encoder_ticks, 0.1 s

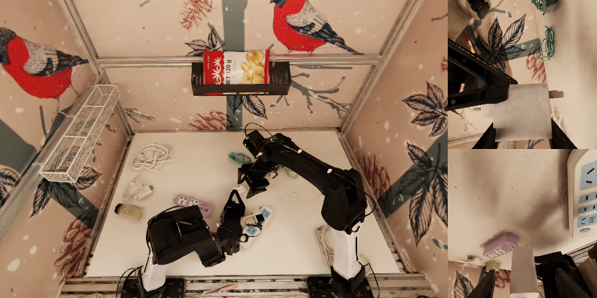R joints 35 117 105 -69 -24 100, 308 -10 141, -14 40 -90, -90 -44 -5, 63. L joints -65 112 28 80 -60 100, 282 35 129, 100 -8 -4, -2 23 -97, 49. Camera -119 68 882, 64 0 -77, -1 -100 -1
2442,3384,3238,1258,1777,3181,63,1307,3317,2372,2960,1366,3191,49

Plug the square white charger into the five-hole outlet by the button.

2449,3384,3240,1266,1771,3186,62,1307,3317,2372,2960,1366,3191,6
